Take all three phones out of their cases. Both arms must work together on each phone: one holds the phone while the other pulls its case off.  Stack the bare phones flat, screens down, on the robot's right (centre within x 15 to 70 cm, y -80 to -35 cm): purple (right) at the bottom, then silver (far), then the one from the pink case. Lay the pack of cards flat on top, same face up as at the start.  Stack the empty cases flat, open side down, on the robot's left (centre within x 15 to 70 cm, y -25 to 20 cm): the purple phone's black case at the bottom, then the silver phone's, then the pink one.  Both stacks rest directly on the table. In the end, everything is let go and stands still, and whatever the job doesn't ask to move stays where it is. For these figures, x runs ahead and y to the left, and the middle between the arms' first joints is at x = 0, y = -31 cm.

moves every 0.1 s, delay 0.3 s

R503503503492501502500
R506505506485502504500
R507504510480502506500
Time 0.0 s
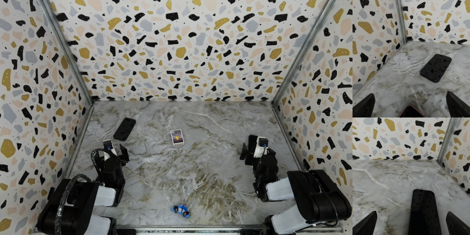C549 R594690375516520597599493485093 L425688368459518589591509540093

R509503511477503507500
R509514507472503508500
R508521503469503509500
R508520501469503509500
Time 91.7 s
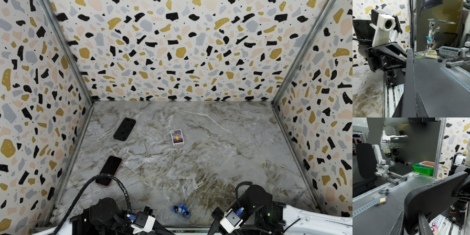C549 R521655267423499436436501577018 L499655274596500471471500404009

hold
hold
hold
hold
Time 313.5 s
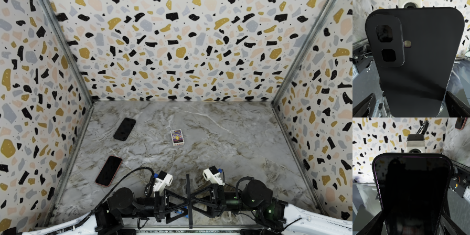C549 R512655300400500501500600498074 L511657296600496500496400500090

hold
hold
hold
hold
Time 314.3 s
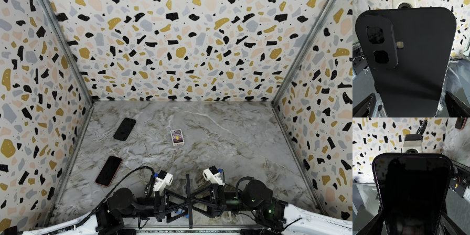C549 R512655300400500501500600498074 L511656296600494500494400499083

L500501500499500501486
L500501500499500501486
hold
hold
hold
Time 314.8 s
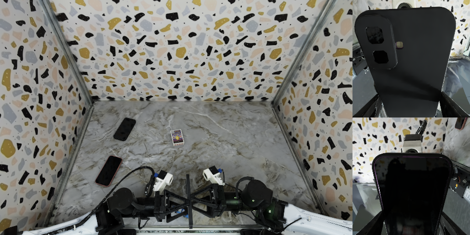C549 R512655300400500501500600498074 L511656296600494500494400499074

hold
hold
hold
hold
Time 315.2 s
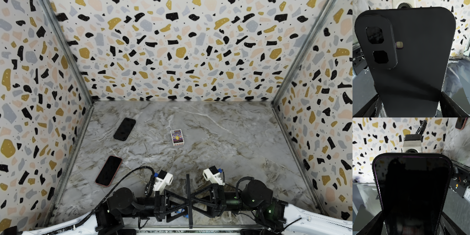C549 R512655300400499501499600498074 L511655296600494500494400499074

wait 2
R500501500500500499516
R500501500500500499516
R500501500500500500511
L499495500
L499494500502500497490
L499495499502500497490
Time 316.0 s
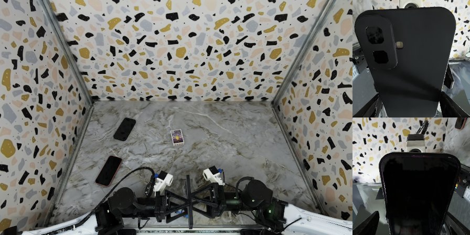C549 R512655300400500501500600498087 L511657296600497500497400501074

L500495500
L500495500
L500495500
L499495499
L499496500
R500502500 L500498500
R500503500 L500500500
R500503500
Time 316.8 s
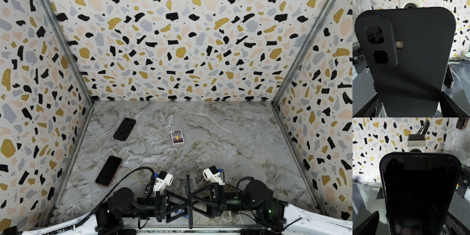C549 R512655300400499501499600498088 L511656296600496500496400500074

R500502500 L500502500
L500503500
L500504500
L500503500
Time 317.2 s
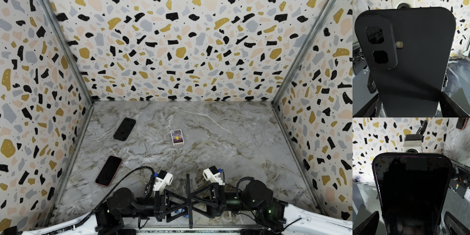C549 R512655300400499501499600498088 L511655296600494500494400499074

L500503500
hold
hold
hold
hold
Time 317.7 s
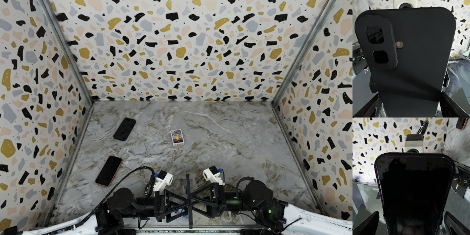C549 R512655300400499501499600498088 L511656296600494500494400499074

R502501500
R504501501
R504501499
R504502496500499498500
R503502495500499497500
R502503493500499496500
R501501492500500496500
R500499492500500497500
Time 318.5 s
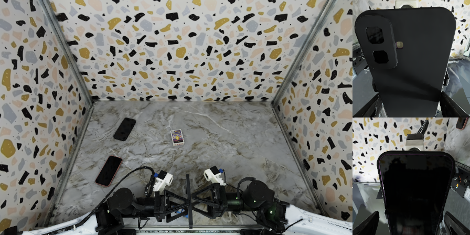C549 R512655300400499501499600499088 L511656296600494500494400499074

R499496493500500497500
R499493495
R499490496
R500486498
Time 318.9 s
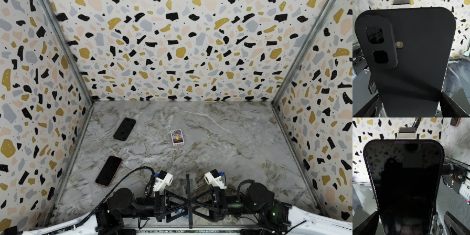C549 R513657297400504500504600498088 L511656296600494500494400499074

R499486499
R499485499
R499485499
R499485499
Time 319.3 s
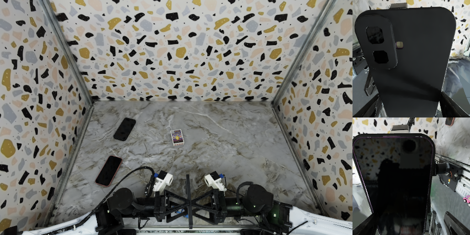C549 R513659297400507501507600497088 L511656296600494500494400499074

R499486499
R500489499
R500492499
R500492499 L500502500
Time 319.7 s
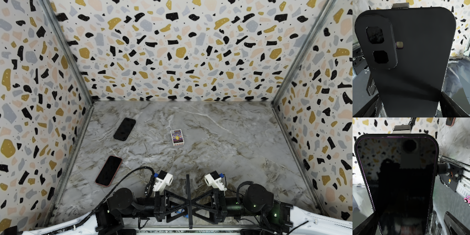C549 R513658297400507501507600497088 L511656296600494500494400499074

R500493499
R500493499 L500502500
R500493500 L500502500
R500494500 L500502500
